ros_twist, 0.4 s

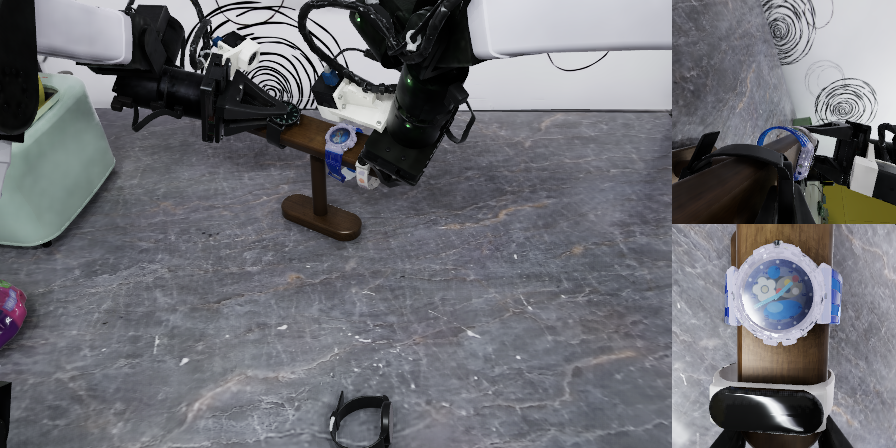R 373 -59 146, 46 13 -88, 81 -47 36, 45. L 453 95 169, -2 -98 -22, -30 -20 93, 9. Camera -198 -20 541, 76 5 -65, 5 -100 -2

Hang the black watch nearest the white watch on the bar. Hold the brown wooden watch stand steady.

right_twist: {linear: {x: 0.000, y: 0.000, z: 0.000}, angular: {x: 0.00, y: 0.00, z: 0.00}}
right_gripper: {position: 0.039}
left_twist: {linear: {x: 0.000, y: 0.002, z: 0.000}, angular: {x: 0.00, y: 0.00, z: -0.01}}
left_gripper: {position: 0.003}
